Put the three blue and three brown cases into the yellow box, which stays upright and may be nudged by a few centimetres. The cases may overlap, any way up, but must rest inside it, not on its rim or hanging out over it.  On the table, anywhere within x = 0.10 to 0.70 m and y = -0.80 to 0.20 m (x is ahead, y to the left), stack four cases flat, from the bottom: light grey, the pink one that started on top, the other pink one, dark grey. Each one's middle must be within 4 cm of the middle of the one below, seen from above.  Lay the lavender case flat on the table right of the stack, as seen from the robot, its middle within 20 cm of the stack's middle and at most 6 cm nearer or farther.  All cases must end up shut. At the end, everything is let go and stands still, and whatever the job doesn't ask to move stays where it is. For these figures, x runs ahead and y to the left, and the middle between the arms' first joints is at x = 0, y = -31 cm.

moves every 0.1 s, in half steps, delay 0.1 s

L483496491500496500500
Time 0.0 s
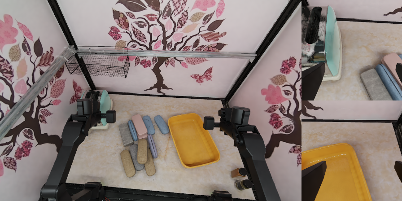C550 R585655345505565576600500494086 L431654355503565576600499497086

L443484464502482500500
L400472430504468502500
L384466401506458504500
L393472388506456504500
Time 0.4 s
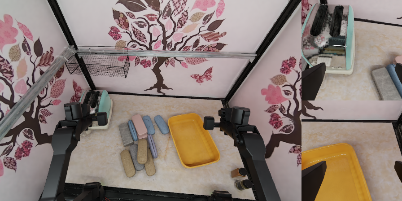C550 R585655345505565576600500494086 L415649343488563577599500516086

L420480396504462504500
L452488429502474502500
L484494469502490500500
L498500494
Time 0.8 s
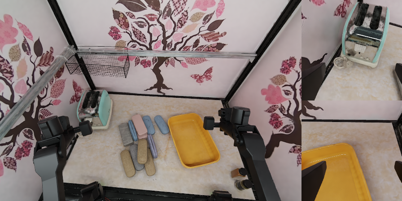C550 R585655345505565576600500494086 L403646329472561574594501534086

hold
hold
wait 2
R494500504
R481502518498496502500
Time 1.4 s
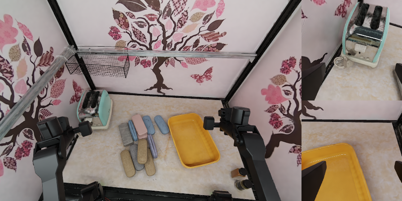C550 R585655345505565576600500494086 L404646329473561575594500534086

R461504535494492502500
R440504551492490505500
R414510561490488505500
R393518567486486505500
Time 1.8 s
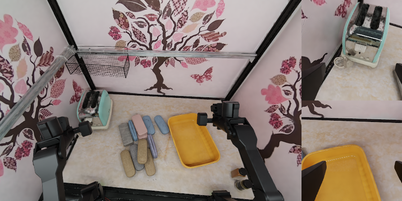C550 R573656354498569572600502501086 L404646329473561575594500534086

R367528569486482505500
R345538564484480503500
R326550554484480501500
R310560537486480499500
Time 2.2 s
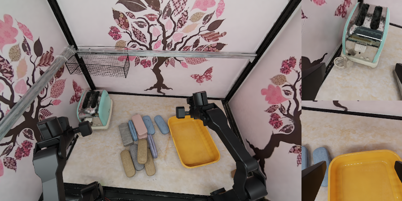C550 R543664367488577563599504514086 L404646329473561575594500534086

R301570518486480497500
R299580496486480497500
R303586475490482495500
R316588458492484495500
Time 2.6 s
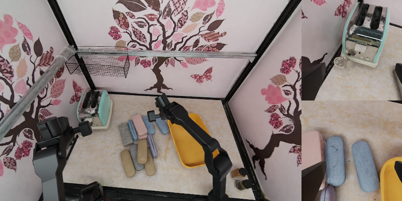C550 R503681366482582554596503527086 L404646329473561575594500534086

R335584445494484494500
R363578440494486494500
R391564444496490494500
R422548456498492496500
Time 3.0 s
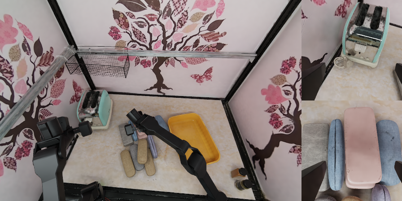C550 R474698354481586548593500537086 L404646329473561575594500534086

R456528471
R485510491
hold
R500496502
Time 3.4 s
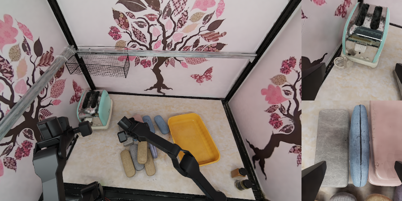C550 R469701350481586548592499538086 L404646329473561575594500534086

hold
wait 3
R490506501
R482514499502500504500
R478518500502500506500
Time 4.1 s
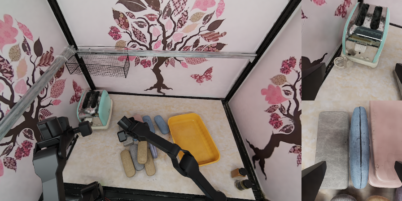C550 R467702350480585548592500538086 L404646329473561575594500534086

R478520500502500506500
R478518500504502504500
R478518500504500504500
R482520499
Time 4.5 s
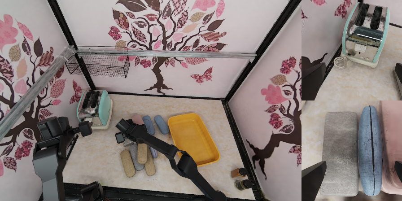C550 R463706350478583551593502538086 L404646329473561575594500534086

R488522501500500502500
R494522500498502498500
R498520500496500494500
R508510503496500494500
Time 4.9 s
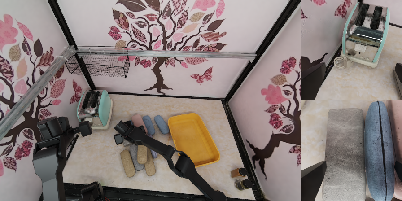C550 R461709350478584550593502537086 L404646329473561575594500534086

R517508507
R521506508498500496500
R523504508
R523504508498500496500
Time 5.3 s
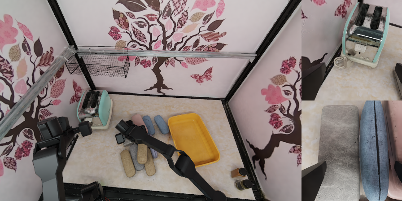C550 R465710351480585549593500538086 L404646329473561575594500534086

R523504508
R512500505498500498483
R506498502498500498483
R502498500500500500478
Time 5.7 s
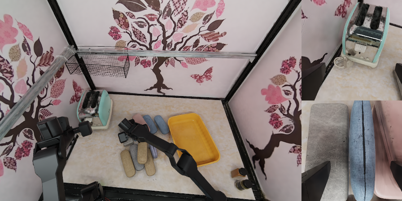C550 R468710353482586547593499537061 L404646329473561575594500534086

R502498500500500500491
R500510500500500500491
R498520502500500500509
R500524500
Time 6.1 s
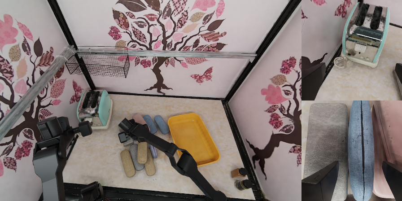C550 R468712353481586548593500537054 L404646329473561575594500534086

R500520500
R500512500500500500467
R500504500500500500467
R500502500500500500481
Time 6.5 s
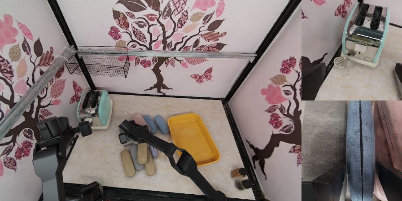C550 R468714353481586548593500537035 L404646329473561575594500534086

R500500500500500500486
R502500500500500500486
R500500500500500500486
R502490500
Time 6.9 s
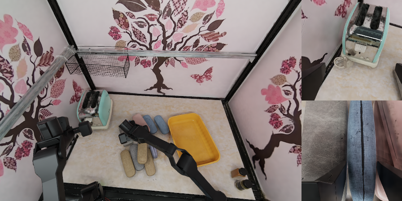C550 R468714353481586548593500537035 L404646329473561575594500534086

R500476500
R500470500
R500468500
R500468500
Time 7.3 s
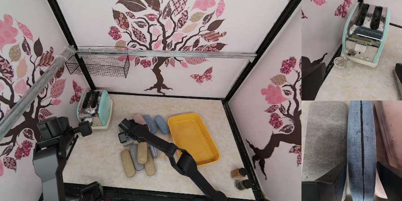C550 R468710352482586547593499537035 L404646329473561575594500534086

R500468500
R500468500502500502490
R500470500502500504490
R500470500504498506490
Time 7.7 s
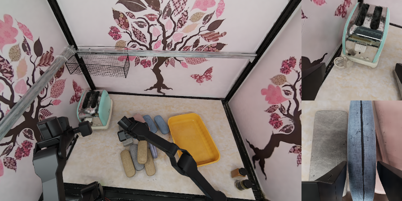C550 R468704352481586548593500537035 L404646329473561575594500534086

R500468500504500506490
R500468498504500506490
R500468500504500504490
R500468500504500504490
